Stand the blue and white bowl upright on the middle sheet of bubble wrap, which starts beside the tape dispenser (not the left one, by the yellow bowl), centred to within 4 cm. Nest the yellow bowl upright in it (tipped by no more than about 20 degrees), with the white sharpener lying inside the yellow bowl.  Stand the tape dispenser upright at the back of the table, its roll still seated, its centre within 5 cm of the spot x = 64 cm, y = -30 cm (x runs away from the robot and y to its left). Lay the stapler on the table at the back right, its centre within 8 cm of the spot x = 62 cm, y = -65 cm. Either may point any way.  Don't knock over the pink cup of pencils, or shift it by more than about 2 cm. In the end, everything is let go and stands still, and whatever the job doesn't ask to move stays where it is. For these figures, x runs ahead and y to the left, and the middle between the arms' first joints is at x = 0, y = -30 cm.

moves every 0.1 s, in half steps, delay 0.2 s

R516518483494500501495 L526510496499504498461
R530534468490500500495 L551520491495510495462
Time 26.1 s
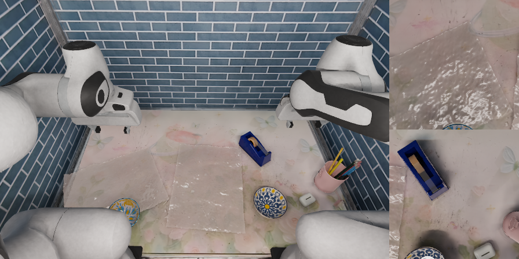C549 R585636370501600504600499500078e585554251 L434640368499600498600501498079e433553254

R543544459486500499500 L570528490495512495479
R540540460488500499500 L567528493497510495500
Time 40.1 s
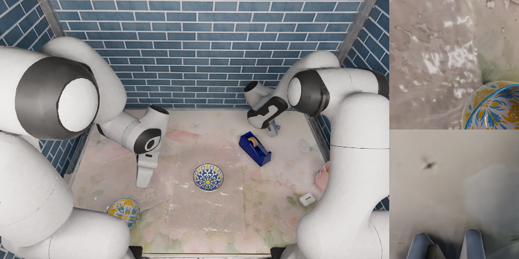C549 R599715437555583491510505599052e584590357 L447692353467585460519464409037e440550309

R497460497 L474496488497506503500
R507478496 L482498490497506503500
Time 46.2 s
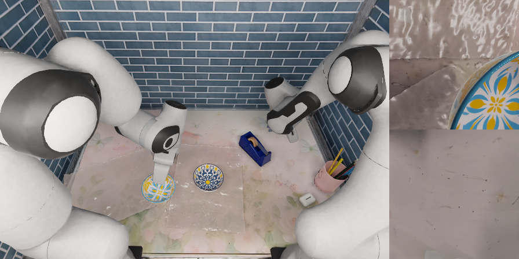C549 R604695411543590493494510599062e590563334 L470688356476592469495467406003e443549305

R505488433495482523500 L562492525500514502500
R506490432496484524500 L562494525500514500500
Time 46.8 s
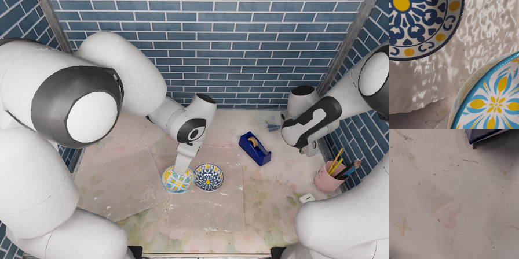C549 R606693391523597493474513596062e594555319 L489685363470591473478466409003e449553314

R507498434497486520500 L561502522498522501500
R509502434497486520500 L562506523498518501500
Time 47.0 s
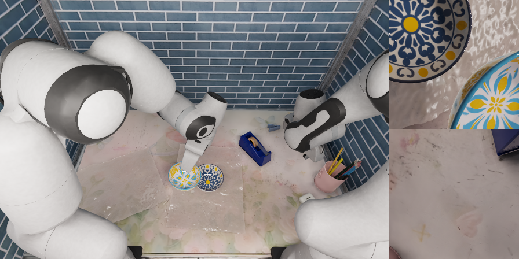C549 R607692384517598492468513594062e594553315 L495685366468591475471465411003e452555317

R509506434497486520500 L563506521498516501500
R511508435500490516500 L562510523498514500500
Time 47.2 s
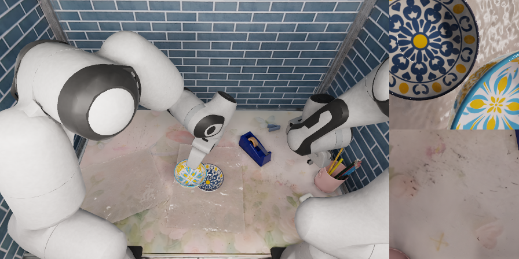C549 R608692377511599491463512592062e593551311 L502685368465591477464465414003e455557320

R513508435501492513500 L561514520498514500500
R510508441499490514500 L553530519498514500500
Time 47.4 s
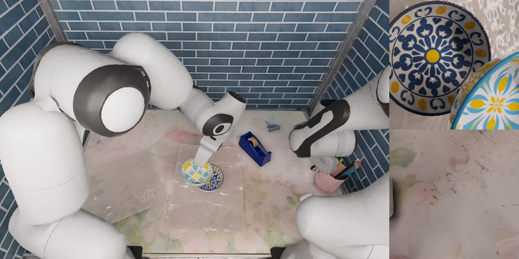C549 R609693371504599491458510590062e593551308 L508686370464591478460464416003e458560324

R508508447497486520500 L546540515500512502500
R506502473499492514500 L523552507500506500500
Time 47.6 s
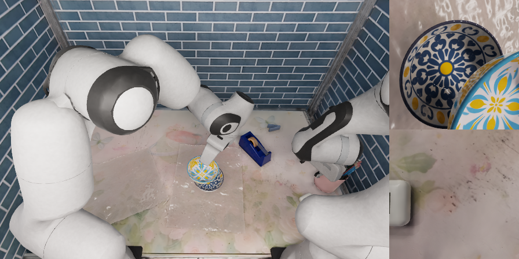C549 R610694366501600491455509589062e593550306 L513688372463591480456464418003e460562327

R502498492 L507556504
L498544501
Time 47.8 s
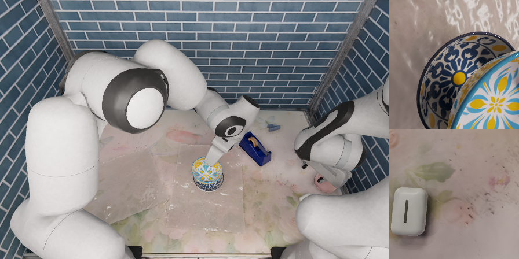C549 R611695359494599489450506586062e593550305 L518693374462590481452463420003e464567331

L500532502
L506510499
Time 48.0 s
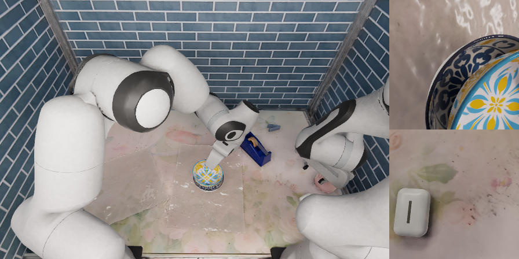C549 R611695359493599489449505586062e592549305 L518699374462590481452463420003e465570334

L504502499
L502498500500500500525
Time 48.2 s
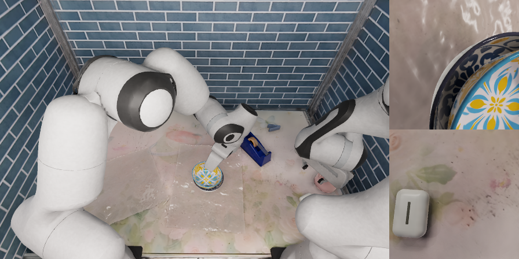C549 R611695359493599489449506586062e592549305 L518701374462591481452463420003e466571335

L500498500500500500525
L502498499500500500517
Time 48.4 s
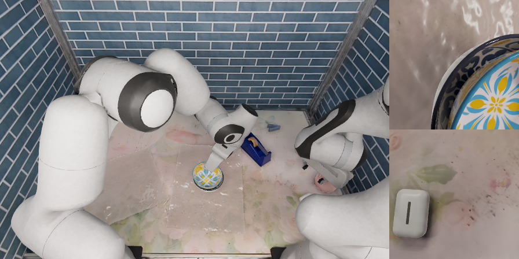C549 R611695359493599489449506586062e592549304 L518702374462590481452463420006e466572335

hold
hold
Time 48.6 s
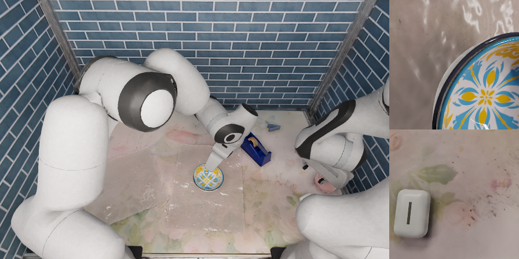C549 R611695359493599489449506586062e592549304 L518702374462590481452463420028e466572335

hold
hold
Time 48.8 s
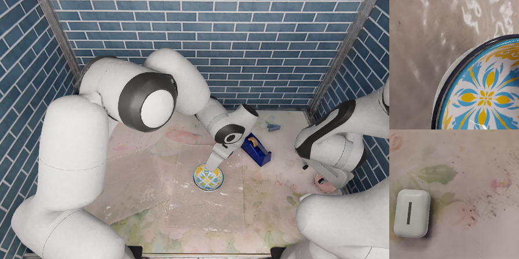C549 R611695359493599489449506586062e592549304 L519702374462590481452463420028e466572335

hold
L515476508
L527450517
L522456513
L525466516501506494540
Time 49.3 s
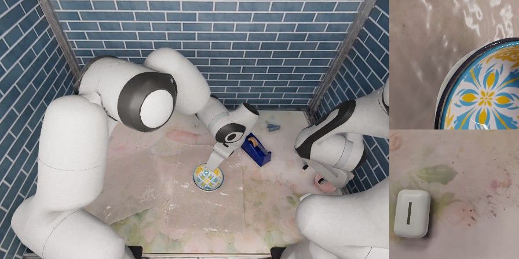C549 R611695359493599489449506586062e592549304 L519701374462591481452464420028e466572335

L534472522505512487540
L540460530509512486536
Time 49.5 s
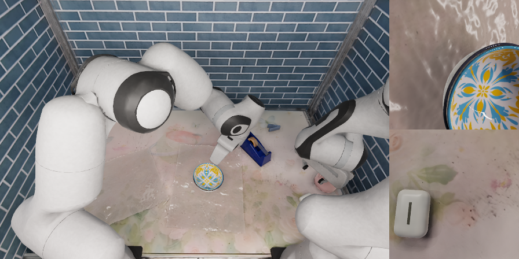C549 R611695359493599489449506586062e592549304 L523694377462591482451464420035e466570333

L540456530509512488515
L544466531507514487505
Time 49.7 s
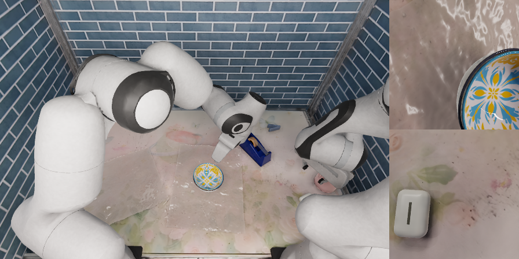C549 R611695359493599489449506586062e592549304 L527690380467593486446469422067e466569333

L540472532507512487500
L538472531507510489500
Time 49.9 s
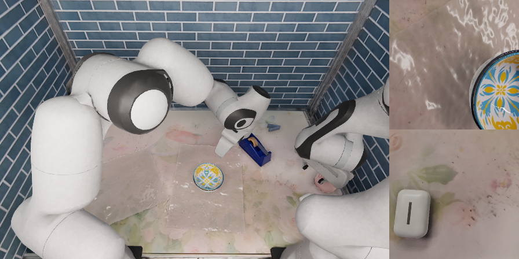C549 R611695359493599489449506586062e592549304 L530687382470595490442473423076e465568332

L536474529507510489500
L533474526507510489500
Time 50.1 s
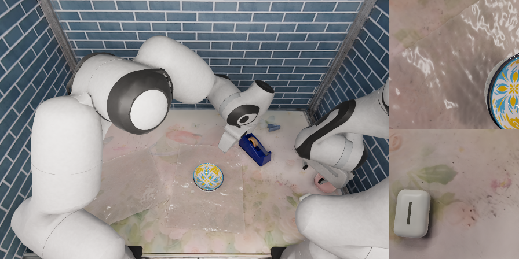C549 R611695359493599489449506586062e592549304 L535683385474596494438478425076e465568331

L526482520504508491500
L512494511501504496500
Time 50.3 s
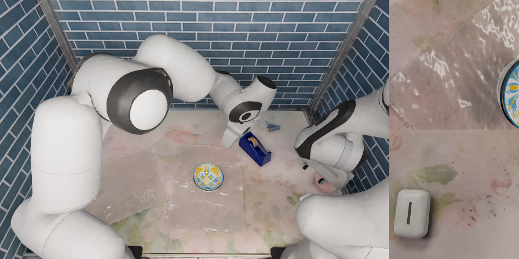C549 R611695359493599489449506586062e592549304 L540679389479598498433484427076e465568331

L512494511503502497500
L516492512503504497500
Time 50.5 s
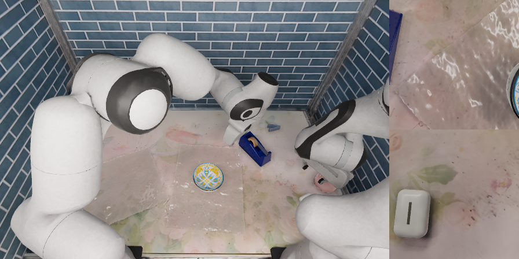C549 R611695359493599489449506586062e592549304 L542677391482598499432487428076e465568331

L516490512503504495500
L510492509
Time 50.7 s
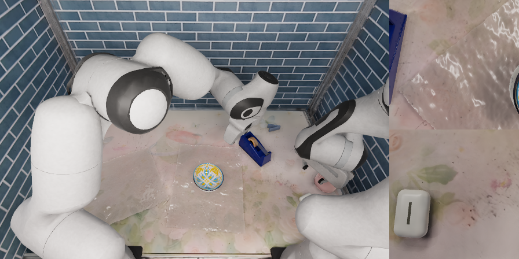C549 R611695359493599489449506586062e592549304 L543677392483599500431489429076e465568332

L510494509501504496500
L510494509
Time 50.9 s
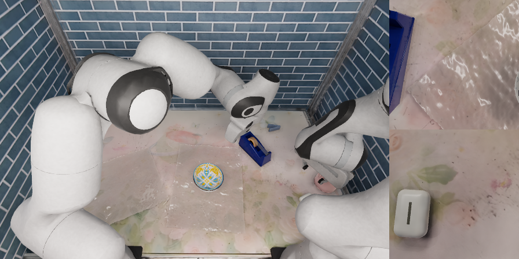C549 R611695359493599489449506586062e592549304 L545675393485599502430491429076e465568332

L510494509501504496500
L509496506
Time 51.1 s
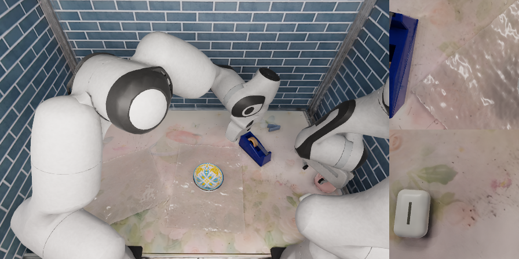C549 R611695359493599489449506586062e592549304 L545674393486599502429492430076e465568332

L507498504
hold
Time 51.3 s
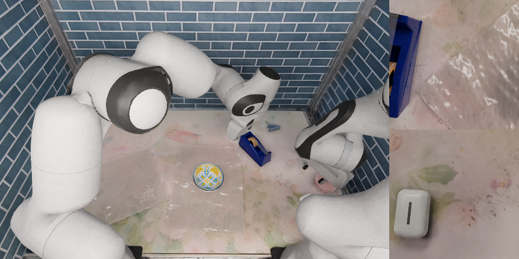C549 R611695359493599489449506586062e592549304 L546674394487599503428493431076e465568332

hold
hold
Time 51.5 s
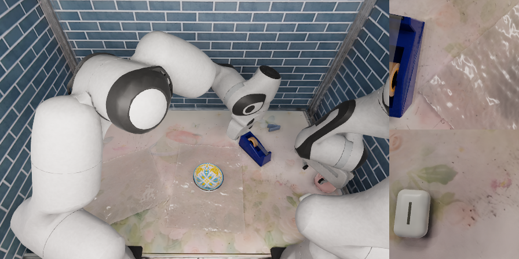C549 R611695359493599489449506586062e592549304 L547673394488599503428493431076e465568332

hold
hold
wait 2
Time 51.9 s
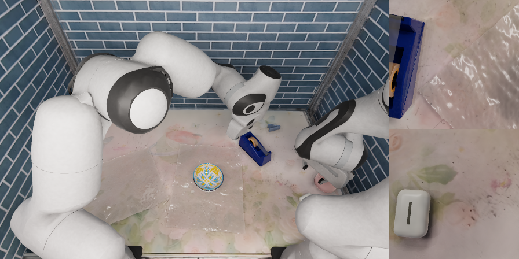C549 R611695359493599489449506586062e592549304 L547674394488599503428493431076e465568332

hold
L517518508500504498500
L536534514499506496500
L548546522499508494500
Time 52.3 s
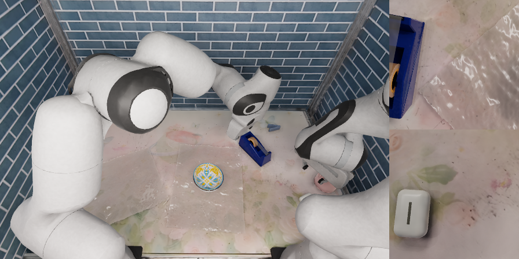C549 R611695359493599489449506586062e592549304 L547674395488599503427493432076e466569333

L546544523499508496500
R501516480 L542538522499508496500
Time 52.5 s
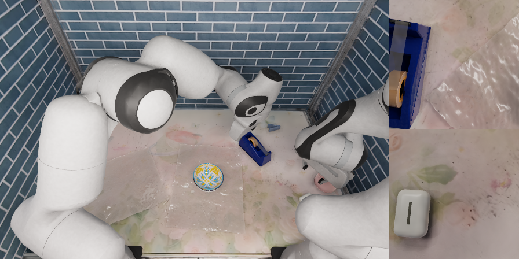C549 R611695359493599489449506586062e592549304 L552678396490599502426494433076e468573335

R501530459500502502500 L541540520497510495500
R502542447499504504500 L541546520497512493500
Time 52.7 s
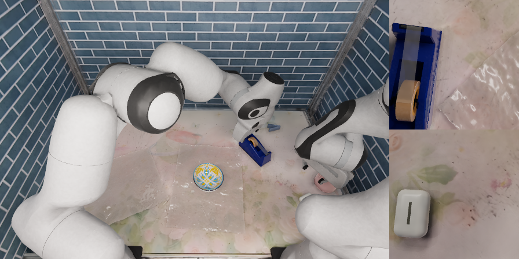C549 R611695359493599489450506586062e592549304 L556683398492600502423495436076e471578339

R503540453501506504500 L538546521498512491500
R501542459499506504500 L533548518498512491500
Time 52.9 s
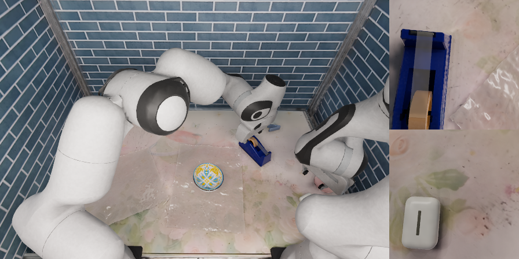C549 R611699353492599489450506587062e594550306 L561687400494600501421496439076e473583341

R499544459499506504500 L529552515498512491500
R496550472 L517554508501508496500
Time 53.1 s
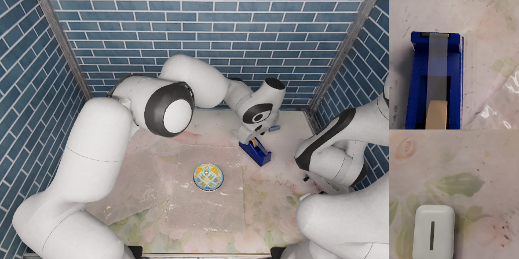C549 R611703349490599489452505588062e596551309 L564692402497600500418498443076e475588344

R493552486 L505556503
R489544495 L500542500
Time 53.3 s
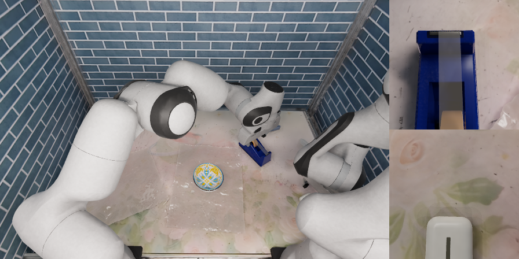C549 R611708344489599488454506589062e600554314 L567698403500600499416499446076e477593346

R492534498 L501530502
R498514501500502500494 L501514504500498500494
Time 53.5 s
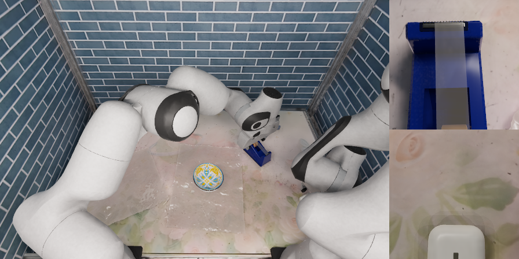C549 R610713343489599488454505589062e604557320 L567704403499600500415499447076e478596347

R500506502500500502494 L501502502500498500494
R501500504500500502487 L502498500500500500487
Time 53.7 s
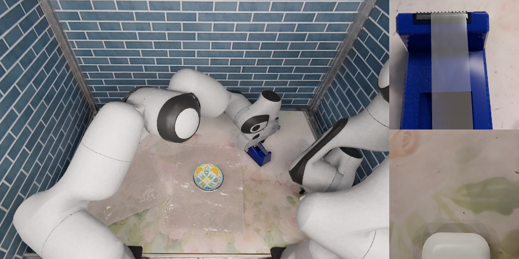C549 R610715342489599489454505589059e606560323 L567707403500600500415499447075e479598347

R500500502500500502487 L500498498500500500487
R500500502500500500487 L500498500500500500494
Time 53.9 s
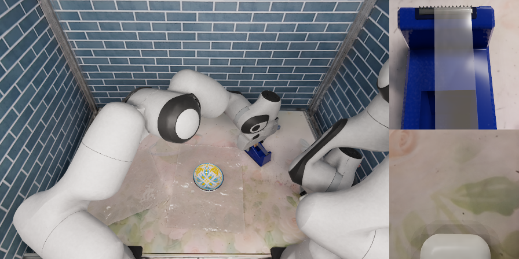C549 R610716343489599489454505589050e607560324 L567707403500600500416499446065e479599348

R498500500500500500487 L498498500500500500487
R500500500500500500494 L498498500500500500494
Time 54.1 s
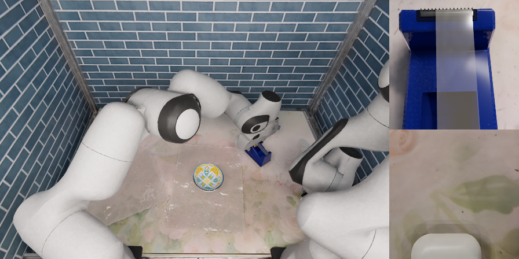C549 R610716343488599488454505589038e607560324 L567707403500600500416499446057e479599347

R500500500500500500487 L498498500500500500494
R500500500500500500494 L498498500500500500494
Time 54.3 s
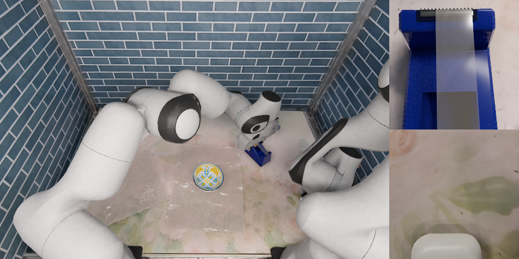C549 R609716343488599488454505589037e607560324 L567707403499600500416499446057e479599347

R500500500500500500494 L500498500500500500504
R495478505498500500494 L500468502
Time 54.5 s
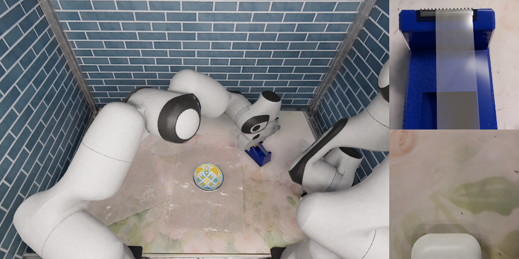C549 R609716343488599488454505589037e607560324 L567707403499600499416499446057e479599347

R489456512498500500504 L497436503
R469438519494500501500 L480418516500498500500
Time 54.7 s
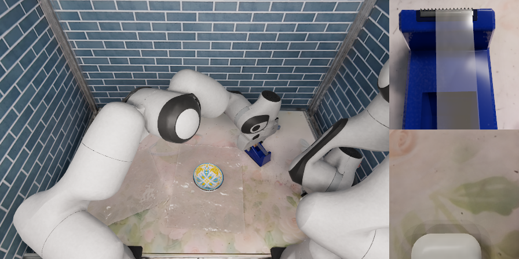C549 R609716343488599488454505589037e607560324 L567707403499600499416499446057e479598347

R454438522490500500500 L465428529500494500500
R461458518490500500500 L472470522
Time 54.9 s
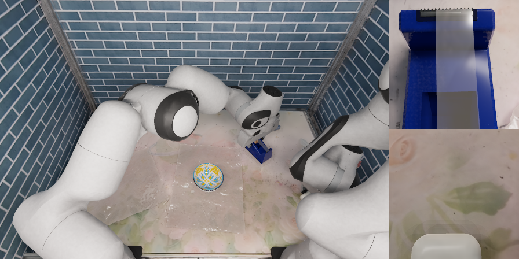C549 R608710345489599487454506589037e601555318 L566699404499600500416499446057e477594346

R478476513 L493496504
R493492504 L511504490
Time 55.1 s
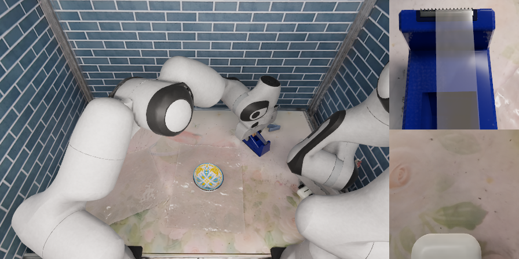C549 R604705346488598484454509588037e595552312 L563693407499600500417499444057e474590346

R491494504498500500500 L509500496
R486490505 L501496504
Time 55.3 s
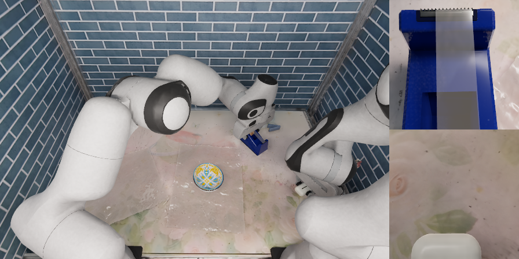C549 R602702348489598483454511588037e592550308 L562692407499600500417499444057e473589346

R488488506 L501498504
R488488506498500500500 L504498499
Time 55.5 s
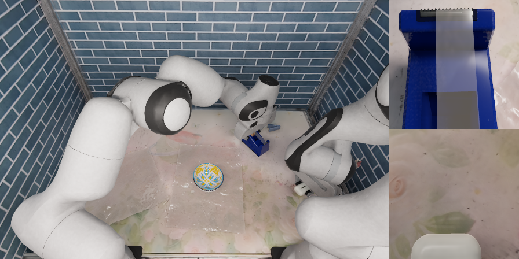C549 R601702348489598482454511588037e592550307 L562692407499600500417499444057e474589346

R488490506 L504498499
R493494504
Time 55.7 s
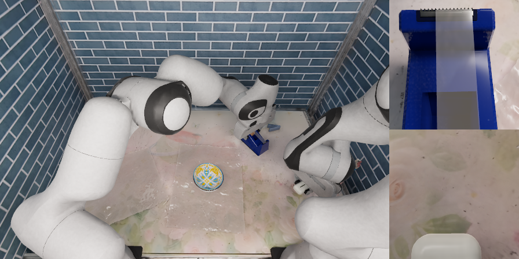C549 R600700349489598482454512588037e590550306 L562692407500600500417500444057e473589346

hold
hold
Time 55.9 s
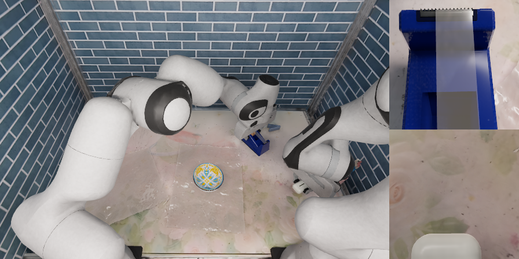C549 R599700349489598481454512588037e590549305 L563692407500600500417500444057e474589346

hold
hold
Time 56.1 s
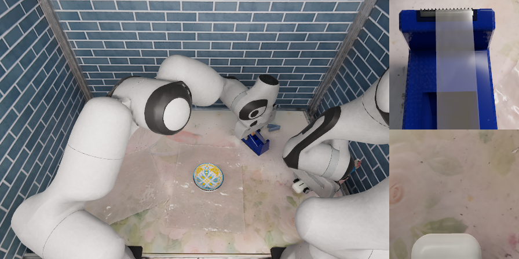C549 R599699349489598481454512588037e589549305 L562692407500600500417500444057e474589346

hold
R474498506500490502500 L479504518
R446496512500482502500 L459506536
R426492518500478502500 L442506548
R431492515500478500500 L444506545500502498500
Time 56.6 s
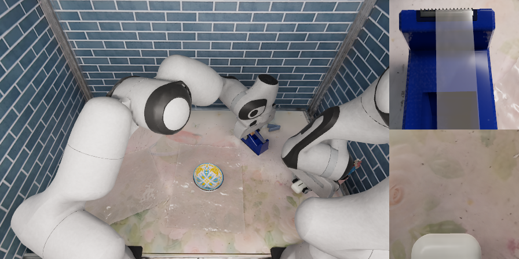C549 R596699350490598480450512586037e589549305 L560692409499600500417499444057e473589347

R440492513500478500500 L453504536
R437492514500478502500 L453504536
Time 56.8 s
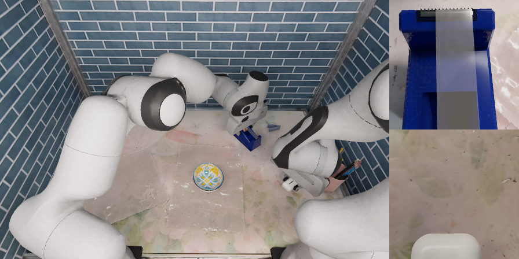C549 R588699351491597479442512581037e586549305 L554693415499600500417499444057e470589348

R433492515498476501500 L448504539500504500500
R433494515500476502500 L445504541
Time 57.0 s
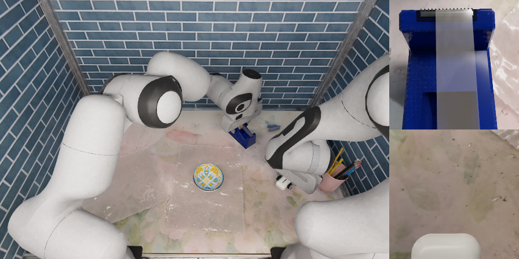C549 R581698352492597479435511576037e584549305 L549694419500600500417500444057e467589350

R435496514500476502500 L448506539
R436498512501476502500 L450506538
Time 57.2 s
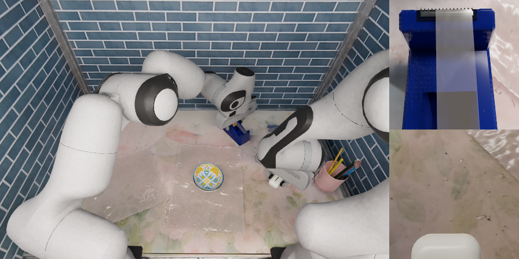C549 R574697354494597478429511569037e582549305 L543694423500600500416500445057e465589351

R435496514501474502500 L450508538
R433498513501474502500 L450506540500502500500
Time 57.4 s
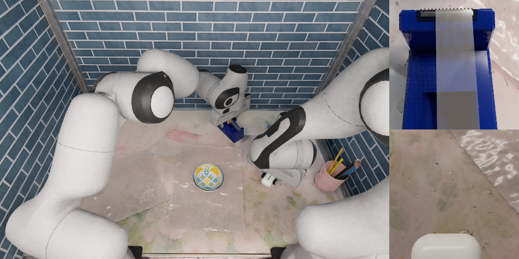C549 R568697355495597477422510562037e581549305 L538695428499600500416500445057e462590352

R434498509501478502500 L448508539
R436500510501480502500 L448508537500504500500
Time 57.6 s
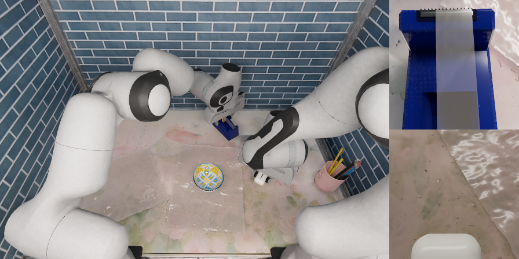C549 R561696356496597478416509554037e579550306 L532696432499600500416500446057e460590354

R436498510501480502500 L447508535
R434496511501480502500 L446508537
